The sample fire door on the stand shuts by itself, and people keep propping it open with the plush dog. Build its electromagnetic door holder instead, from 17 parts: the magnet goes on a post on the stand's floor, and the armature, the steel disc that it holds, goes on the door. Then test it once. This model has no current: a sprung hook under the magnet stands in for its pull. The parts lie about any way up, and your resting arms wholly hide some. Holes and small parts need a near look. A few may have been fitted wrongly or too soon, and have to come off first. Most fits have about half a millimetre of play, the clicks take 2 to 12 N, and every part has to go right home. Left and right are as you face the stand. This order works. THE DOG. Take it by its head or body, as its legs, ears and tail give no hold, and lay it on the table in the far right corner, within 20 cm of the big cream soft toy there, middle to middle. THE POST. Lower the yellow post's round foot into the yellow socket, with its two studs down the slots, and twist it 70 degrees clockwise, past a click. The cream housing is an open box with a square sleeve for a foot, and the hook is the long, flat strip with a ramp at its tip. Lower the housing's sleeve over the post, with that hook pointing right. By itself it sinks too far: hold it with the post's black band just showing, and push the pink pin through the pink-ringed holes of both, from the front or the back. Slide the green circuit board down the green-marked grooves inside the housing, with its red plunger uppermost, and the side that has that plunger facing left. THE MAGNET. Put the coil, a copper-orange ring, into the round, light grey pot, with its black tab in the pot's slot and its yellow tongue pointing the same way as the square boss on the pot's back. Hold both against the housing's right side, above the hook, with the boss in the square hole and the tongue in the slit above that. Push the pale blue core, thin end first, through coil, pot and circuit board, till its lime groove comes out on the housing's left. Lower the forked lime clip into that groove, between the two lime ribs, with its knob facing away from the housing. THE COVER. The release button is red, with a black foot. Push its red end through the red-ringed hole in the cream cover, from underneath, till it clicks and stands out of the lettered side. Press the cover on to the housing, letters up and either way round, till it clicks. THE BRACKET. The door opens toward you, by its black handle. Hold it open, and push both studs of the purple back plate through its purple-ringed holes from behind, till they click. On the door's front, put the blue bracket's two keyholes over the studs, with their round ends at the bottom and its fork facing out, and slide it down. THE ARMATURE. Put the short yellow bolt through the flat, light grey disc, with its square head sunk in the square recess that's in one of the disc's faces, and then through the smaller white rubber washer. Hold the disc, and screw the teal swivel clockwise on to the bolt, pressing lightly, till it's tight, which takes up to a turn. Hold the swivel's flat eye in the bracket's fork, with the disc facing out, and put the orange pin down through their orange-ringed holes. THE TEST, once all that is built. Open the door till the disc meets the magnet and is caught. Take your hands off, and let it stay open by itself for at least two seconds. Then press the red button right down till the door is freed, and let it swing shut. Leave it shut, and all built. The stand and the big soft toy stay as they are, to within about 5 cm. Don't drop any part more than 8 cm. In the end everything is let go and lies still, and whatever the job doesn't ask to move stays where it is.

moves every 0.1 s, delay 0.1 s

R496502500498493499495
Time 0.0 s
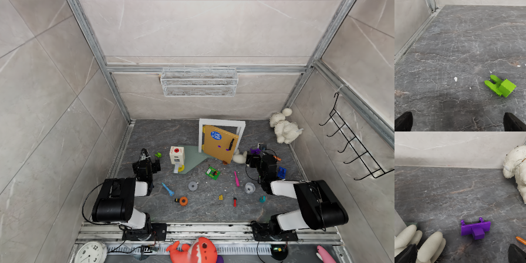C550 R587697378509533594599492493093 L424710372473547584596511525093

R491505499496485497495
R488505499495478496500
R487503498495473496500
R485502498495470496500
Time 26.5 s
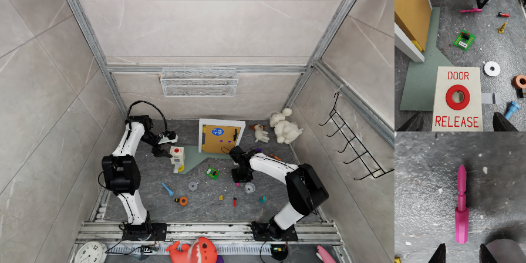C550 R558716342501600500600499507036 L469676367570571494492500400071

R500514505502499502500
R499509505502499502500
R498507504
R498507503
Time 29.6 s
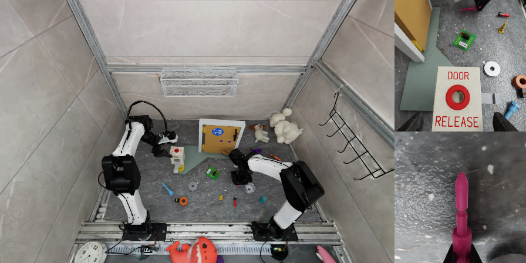C550 R558720341502600497600498505014 L469676367570571494492500400071

R466471482505509502490
R468477483505509502490
R479482491504508502490
R486491496504506502490
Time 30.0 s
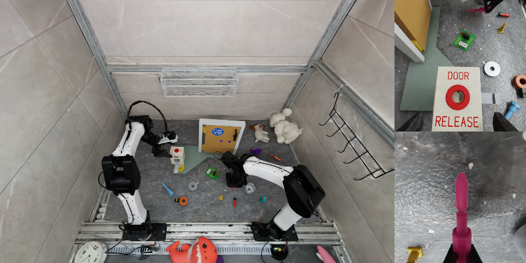C550 R549715334502600498600498501014 L469676367570571494492500400071

R488497498504503503490
R488502498504501502490
R488505497504499502490
R492505497503499501490
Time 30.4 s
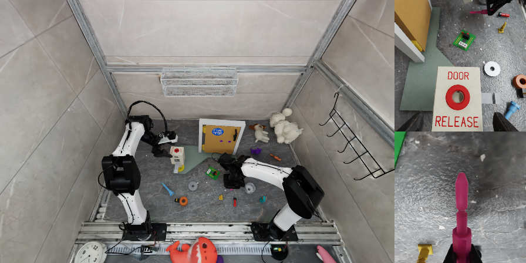C550 R546715333501600499600499498014 L469676367570571494492500400071

R496507498
R498507499
R499508499501499500490
R499508499
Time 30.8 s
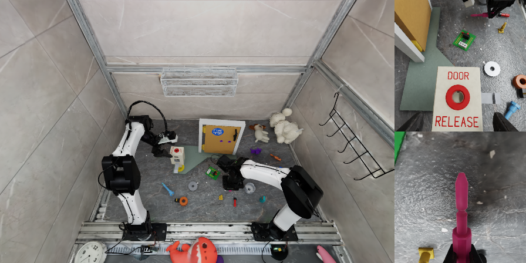C550 R545717332501600500600499499014 L469676367570571494492500400071

R499508500
R499505500
R499502500
hold
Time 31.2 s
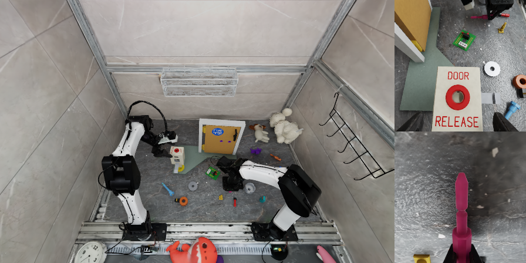C550 R545720332501600499600499499014 L469676367570571494492500400071

hold
hold
hold
hold
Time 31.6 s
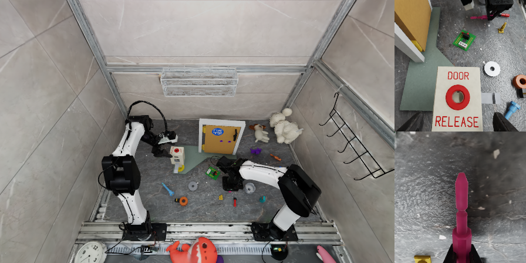C550 R545720332501600500600499499014 L469676367570571494492500400071

R498498500
R498498501
R499498501
R500498501
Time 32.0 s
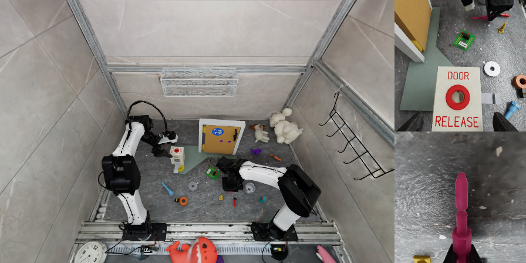C550 R545720332501600500600499499014 L469676367570571494492500400071

R500498501
R500498501
R500500501
R500502501
R500505501
R500507501500500501490
R500507501
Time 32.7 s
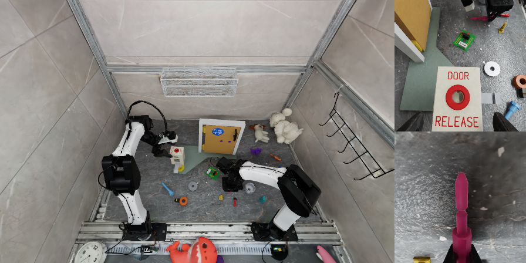C550 R545721332500600500600500499014 L469676367570571494492500400071

R500508501
R500506501
R500505501
R501504501
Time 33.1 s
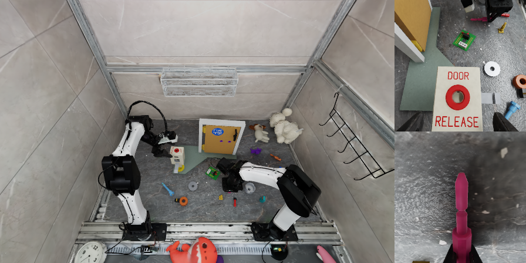C550 R545722332499600501600501499014 L469676367570571494492500400071

R501504500
R501504500
R501504500
R501504500
R501504499
R500503499
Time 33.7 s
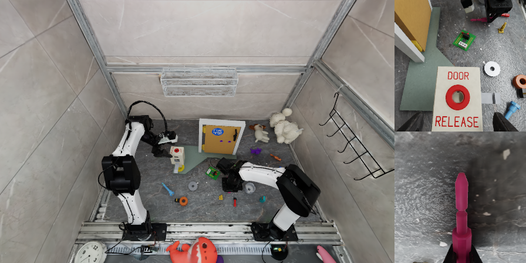C550 R545723332499600501600501500014 L469676367570571494492500400071

hold
hold
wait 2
R500500500500501500528
R500500500500501500528
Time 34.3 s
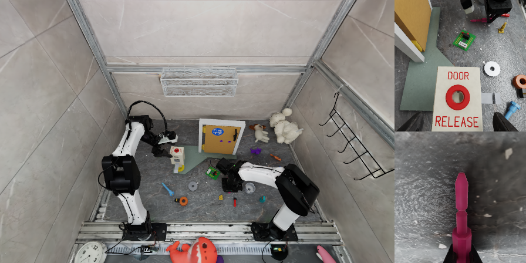C550 R545723332500600501600500500016 L469676367570571494492500400071

R500500500500501500523
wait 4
R502489499
R504478498499500498500
R504468499502500497500
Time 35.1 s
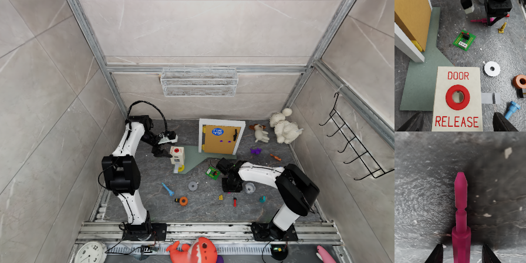C550 R545723332500600500600500500041 L469676367570571494492500400071

R502458504506500498500
R503457504512501499494
R507461501517502497494
R506466497522502498500
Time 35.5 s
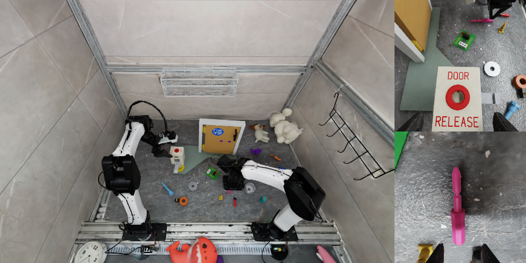C550 R546714332501600504600499499038 L469676367570571494492500400071

R505469495526502498500
R504475496528503500500
R500477501531504502500
R497481505532505504500
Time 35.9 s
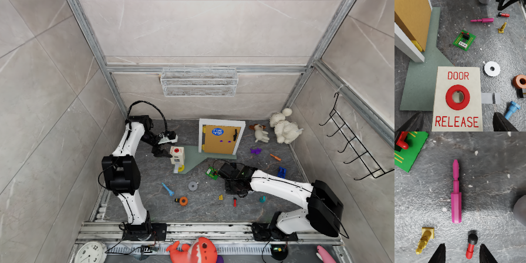C550 R546707327502597525600497501036 L469676367570571494492500400071

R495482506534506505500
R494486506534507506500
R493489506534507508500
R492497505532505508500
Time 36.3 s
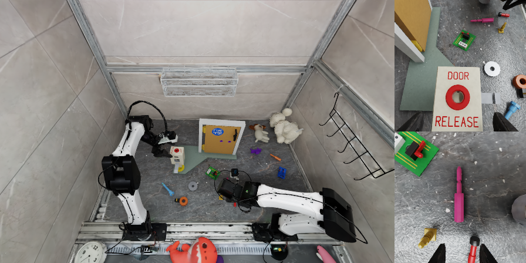C550 R545706324501587549600498501036 L469676367570571494492500400071

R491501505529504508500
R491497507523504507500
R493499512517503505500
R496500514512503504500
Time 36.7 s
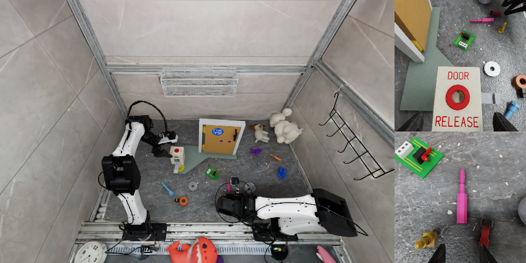C550 R544710322499575566600499502036 L469676367570571494492500400071

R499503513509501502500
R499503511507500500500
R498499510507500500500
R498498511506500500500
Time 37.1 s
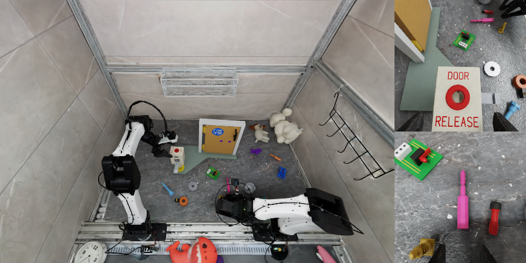C550 R544714323499573568600500502036 L469676367570571494492500400071

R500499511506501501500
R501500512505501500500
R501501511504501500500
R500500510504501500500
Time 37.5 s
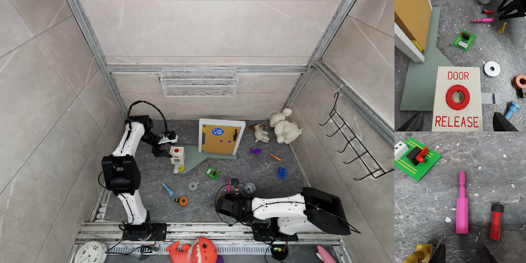C550 R545716325499573568600500501036 L469676367570571494492500400071

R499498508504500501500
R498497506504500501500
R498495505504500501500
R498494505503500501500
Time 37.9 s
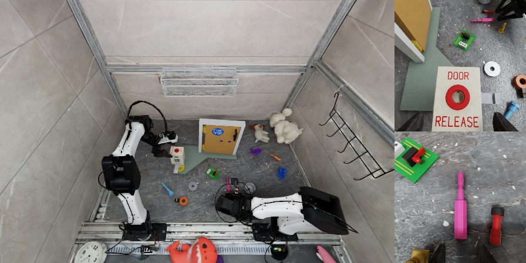C550 R545717326500573569600500501036 L469676367570571494492500400071

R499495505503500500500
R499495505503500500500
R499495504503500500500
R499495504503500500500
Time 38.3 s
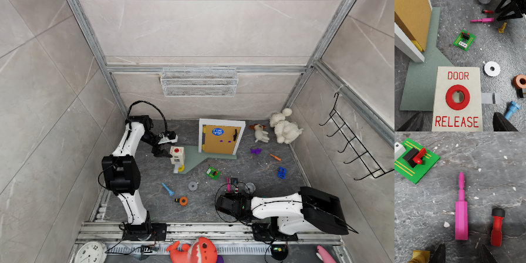C550 R545717326499573569600500501036 L469676367570571494492500400071

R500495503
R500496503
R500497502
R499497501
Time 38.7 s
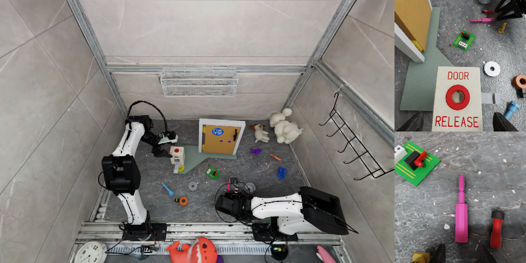C550 R545716327500571570600499501036 L469676367570571494492500400071

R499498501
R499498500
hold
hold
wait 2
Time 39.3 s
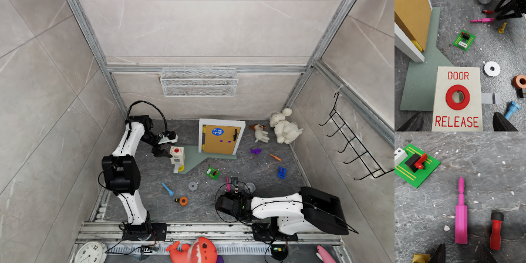C550 R545716327500571571600499501036 L469676367570571494492500400071

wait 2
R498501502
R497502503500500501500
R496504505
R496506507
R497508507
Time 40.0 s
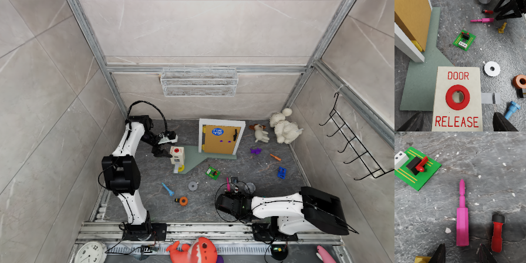C550 R544716328499570571600501500036 L469676367570571494492500400071

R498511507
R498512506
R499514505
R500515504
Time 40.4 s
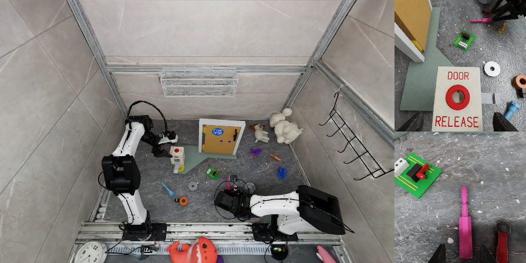C550 R543716331499569572600502499036 L469676367570571494492500400071

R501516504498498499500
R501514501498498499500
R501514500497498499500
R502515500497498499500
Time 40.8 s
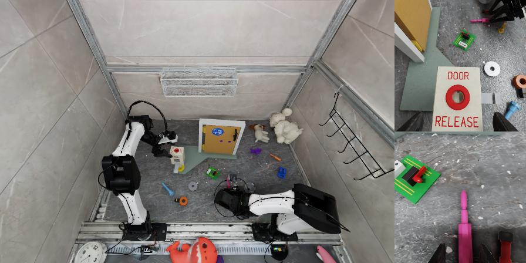C550 R543718333500568573600502499036 L469676367570571494492500400071

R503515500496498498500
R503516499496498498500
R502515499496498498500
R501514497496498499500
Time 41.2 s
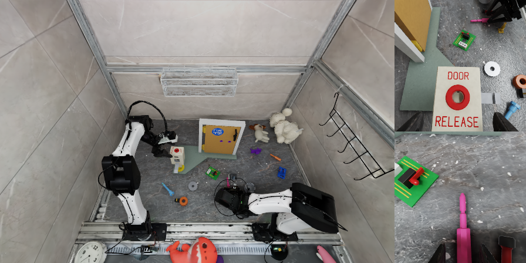C550 R544719334500568573600501499036 L469676367570571494492500400071

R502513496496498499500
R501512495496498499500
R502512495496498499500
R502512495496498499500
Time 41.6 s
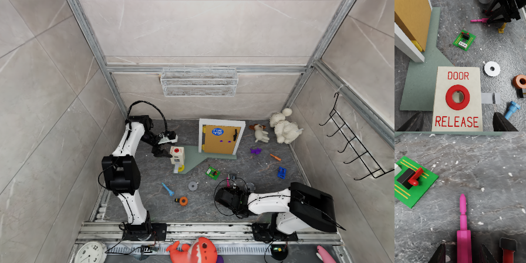C550 R544719335500568573600501499036 L469676367570571494492500400071

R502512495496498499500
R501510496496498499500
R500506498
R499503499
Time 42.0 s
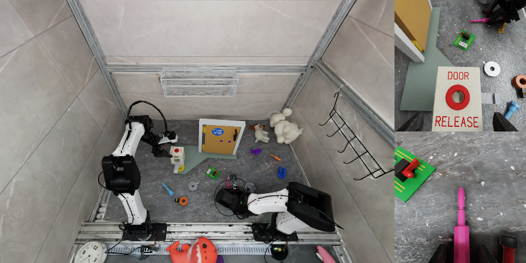C550 R545722334500570571600500500036 L469676367570571494492500400071

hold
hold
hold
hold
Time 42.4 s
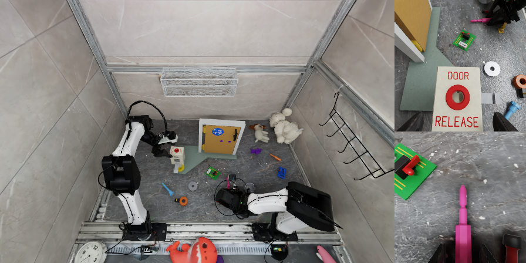C550 R544722334499571571600500501036 L469676367570571494492500400071

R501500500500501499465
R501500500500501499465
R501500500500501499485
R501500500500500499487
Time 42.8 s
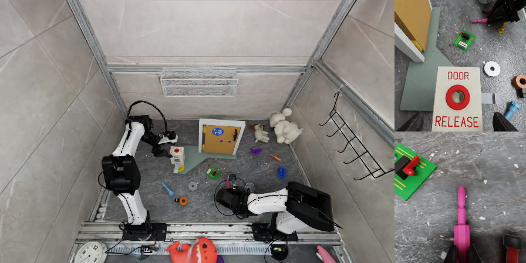C550 R544722334499571571600501501014 L469676367570571494492500400071

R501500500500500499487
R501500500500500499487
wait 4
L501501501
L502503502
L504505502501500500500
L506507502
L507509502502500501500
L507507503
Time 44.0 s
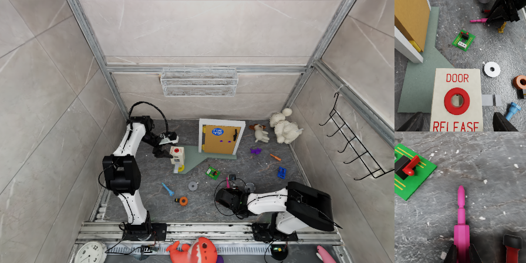C550 R544722334499571571600500501014 L470677367570571493491499400071

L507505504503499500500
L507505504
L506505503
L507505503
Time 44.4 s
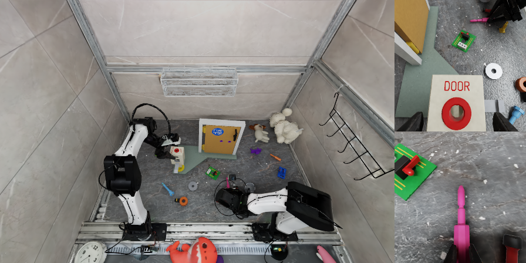C550 R544722334499571571600500501014 L473680367570571494491500400070

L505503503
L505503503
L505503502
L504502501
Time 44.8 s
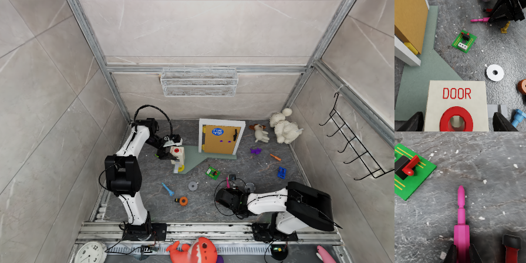C550 R544722334499571571600500501014 L474681367570571494491500400071

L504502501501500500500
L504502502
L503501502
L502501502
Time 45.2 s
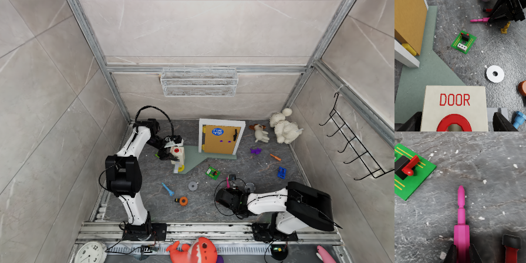C550 R544722334500571571600500501014 L476682366570571494491500400070

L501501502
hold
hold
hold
